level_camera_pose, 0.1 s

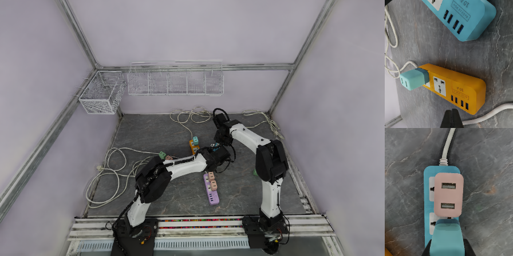R 182 798 544, 7 94 32, 92 7 -38, 26. L 69 789 442, -7 74 67, 16 68 -72, 0. Camera 884, 0 77 63, 100 0 0
R545700386507594532592507462026 L517697361493574567516568428000

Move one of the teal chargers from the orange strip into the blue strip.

R546700386510595530592502461000
